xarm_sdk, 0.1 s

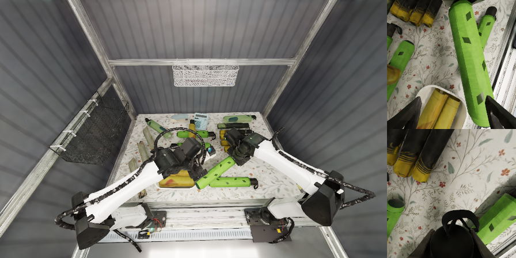R 262 -177 146, 25 -9 -96, -82 -55 -17, 40. L 190 20 219, 24 -53 -82, -92 -40 -2, 75. Camera -53 57 795, 63 -1 -77, -2 -100 -1
right.set_servo_cartesian([262.0, -176.6, 146.5, -170.2, -12.2, -58.4])
right.set_gripper_position(373)
left.set_servo_cartesian([189.7, 19.7, 219.3, -178.7, -35.3, -67.4])
left.set_gripper_position(704)

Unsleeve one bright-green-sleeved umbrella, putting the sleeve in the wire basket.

right.set_servo_cartesian([256.6, -191.2, 161.4, -166.7, -11.8, -69.7])
right.set_gripper_position(0)
left.set_servo_cartesian([183.2, 16.1, 217.3, -180.0, -33.8, -69.4])
left.set_gripper_position(713)
